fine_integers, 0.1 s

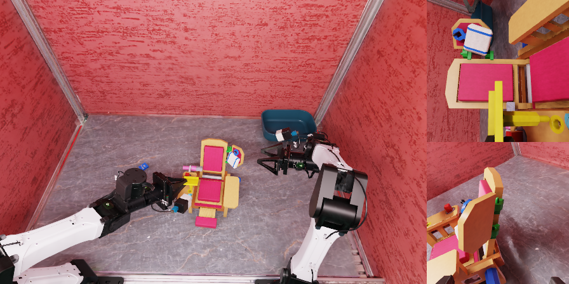R 393 -242 172, 28 94 -20, 88 -33 -34, 65. L 274 30 183, 56 -75 -35, -50 4 -87, 4. Camera -117 -55 872, 63 -1 -78, 1 -100 2
39253,-24197,17227,-17007,-8557,-10633,6499,27369,2979,18349,-12194,21474,-16892,450

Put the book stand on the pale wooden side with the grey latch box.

39265,-24190,17242,-16986,-8553,-10645,6634,27229,3360,17934,-11963,21733,-17005,0
